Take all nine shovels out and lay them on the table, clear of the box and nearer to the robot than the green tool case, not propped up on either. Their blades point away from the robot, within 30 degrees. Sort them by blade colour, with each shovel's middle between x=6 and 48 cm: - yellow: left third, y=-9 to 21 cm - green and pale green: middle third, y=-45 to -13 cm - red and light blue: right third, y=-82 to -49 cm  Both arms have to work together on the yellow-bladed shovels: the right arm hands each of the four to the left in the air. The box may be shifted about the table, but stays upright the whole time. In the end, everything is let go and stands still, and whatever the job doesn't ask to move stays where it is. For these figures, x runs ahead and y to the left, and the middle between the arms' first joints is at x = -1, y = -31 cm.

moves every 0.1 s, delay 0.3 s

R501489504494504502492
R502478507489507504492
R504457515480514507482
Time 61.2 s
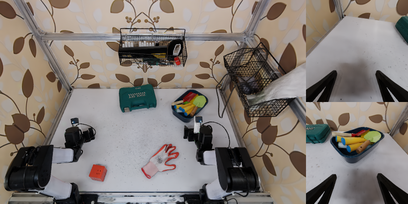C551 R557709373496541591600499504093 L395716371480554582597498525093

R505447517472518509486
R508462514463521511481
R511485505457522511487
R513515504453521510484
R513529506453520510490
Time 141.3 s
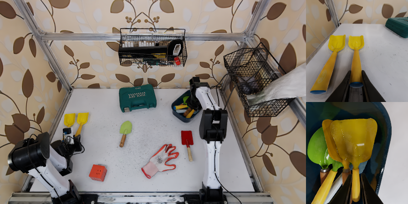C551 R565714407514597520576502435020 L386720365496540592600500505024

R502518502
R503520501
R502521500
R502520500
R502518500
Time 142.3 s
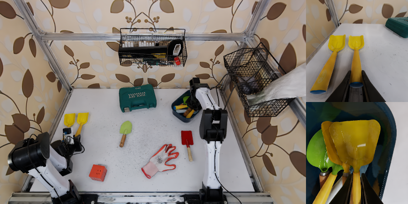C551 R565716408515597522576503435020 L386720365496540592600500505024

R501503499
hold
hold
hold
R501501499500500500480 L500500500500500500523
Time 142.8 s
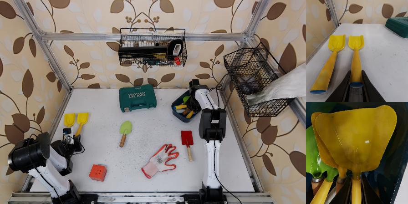C551 R565720408514597520576502435020 L386720365496540592600500505024

R501501499500500500480 L500500500500500500523
R501501499499500500483 L500497501502500501520
R501501499499500500483 L497484508508500503500
R500492499499500500483 L497476507507500502500
R500482499 L497465507507500502500
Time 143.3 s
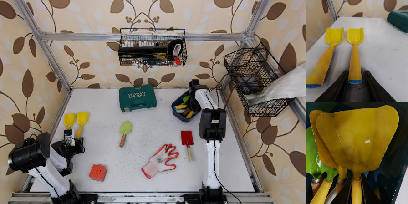C551 R565720409514597520576502435018 L387724363497546589600498505045

R500470500501500500490 L497454507507500502500
R500459501504500500490 L497444510509501503500
R499449500506500499490 L497441512509501503500
R499438501508500499490 L497442513509501502500
R499428503511500499490 L498445512508501502500
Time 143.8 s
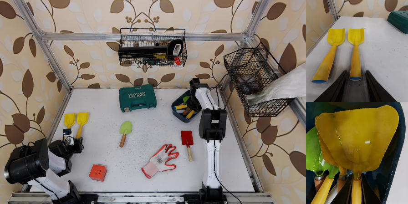C551 R566717408514597518576501435018 L387719361495548588600498506045

R499423502512500499490 L498448512508501502500
R499432501511500499490 L498453512509501502500
R499444500509500499490 L498455513510502502500
R499460498506500499490 L498459514511502503500
R499469498505500499490 L498460515513502503500
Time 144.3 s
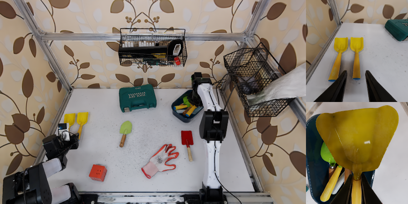C551 R566702409514596524576505435018 L386708361494550586600498507045

R499474499505500499490 L498459517515502504500
R499474501506500499490 L497457518517502505500
R499474502507500499490 L496455519518502505500
R498474502507500499490 L496455520518502506500
R499475502506500499490 L496457519517502505500
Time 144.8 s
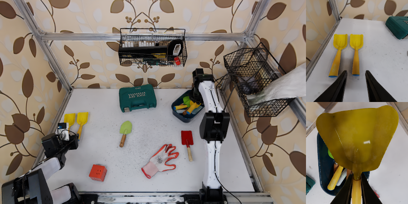C551 R566699408514596523576504435018 L387709360496555583600496508045

R501481502505500499490 L497463517515502505500
R501490502503500499490 L499474512512502504500
R500498501 L499483508508501503500
L499489505506501502500
R500502501 L499494503503501501500
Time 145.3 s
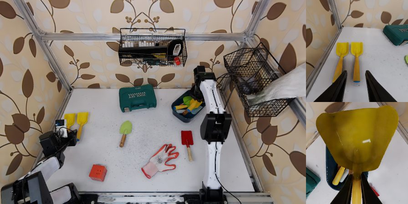C551 R566692408515595529576508436018 L386700363495545589600498507045

R499502501 L500497501
R499502501
R499502501
R499502501
R499502501
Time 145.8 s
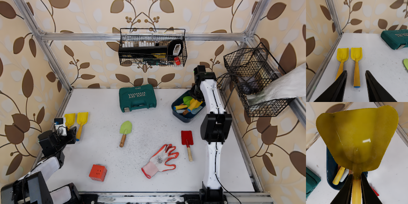C551 R566692408515594529576508435018 L386697365496540591600500505045

R499502501
R499502500
R499502500
R489503496499500501490 L513500499499503500508
R478503491 L526499498499506500508
R458502483500501503490 L552497496499513501500
R444497478502502504490 L568498493498517501500
R435491476504503505490 L579503490495519500500
R433490477505505506490 L579509488493518500500
R434493476504506506490 L577512488491517500500
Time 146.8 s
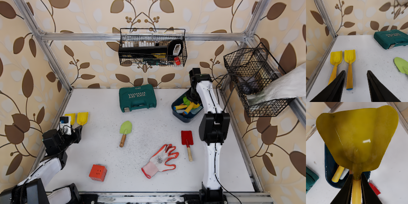C551 R553695402513596526578506438018 L405692366512537592599502486053

R435498474502507506490 L575508490492516501500
R437499473502507505490 L574501494494515501500
R438499473501508505490 L574498496496515501500
R443498474501508505490 L571499497496514501500
R448498475501508505490 L568499498497514501500
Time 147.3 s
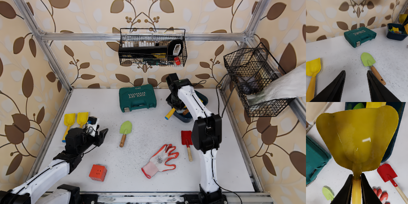C551 R524694392507595529578513438018 L443692361542542580588501453053

R457498478501508504490 L559497500498512501500
R464499481500508503490 L552495500499510500500
R474499486500507502490 L539495501500507500500
R480499490500506501490 L530497501500505500500
R490503494499506500490 L517500502
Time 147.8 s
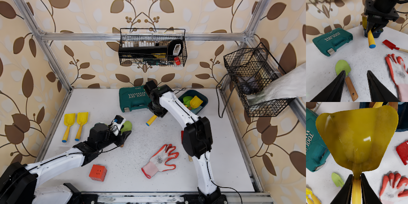C551 R502693383502595531575519437018 L471691359559546566574500433053

R495506496498505499490 L509501503500501500500
R500508497497504498490 L503501503
R502508498497503497490 L501501503
R502509498497502497490 L501501503
R502510498497502497490 L500501503
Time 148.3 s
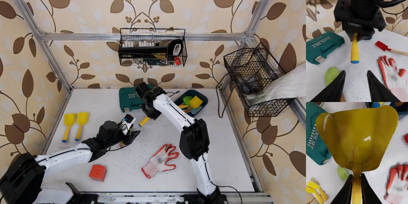C551 R497691381500595533572522435018 L477690359562546563571500430053

R501511498497502497490 L500501503
R501511498497502497490 L500500503
R501509498497501498490 L500500502
R502506499
R501501500
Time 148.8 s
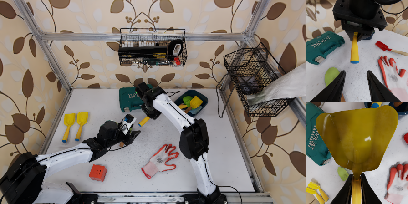C551 R497692381502595532572521434018 L477691359562546563571500430053

hold
hold
hold
hold
hold
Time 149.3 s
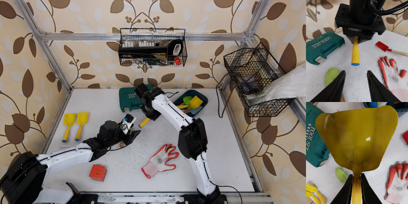C551 R497693380503595530572519433018 L477690360562546564572501430053

L507503509501499498500
L514507517502498496500
L518509521502498496500
L519507520502499497500
L517499516503500497500
L515496514504500497500
L509497508503500498500
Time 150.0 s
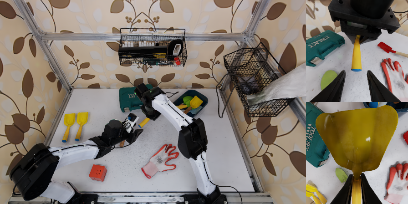C551 R497693380503595530572519433018 L481696365561546564573499432053

L504500503
hold
hold
hold
hold
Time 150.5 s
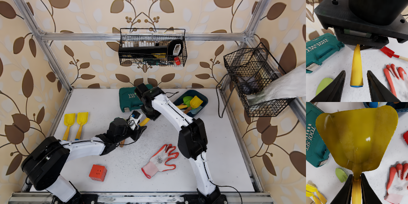C551 R497693380503595530572519433018 L485695369562542566573500432053

L500501498
L500501498
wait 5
L500502500499500500460
L500502500499500500460
L500502500499500500466
L500502500499500500478
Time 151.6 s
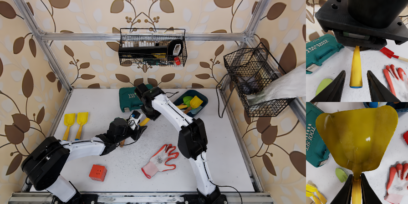C551 R497693380503595530572519433018 L485695369562542566573500432035

L500502500499500500478
L500502500499500500478
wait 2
R500500500500500500514
R500500500500500500514
R500500500500500500512
hold
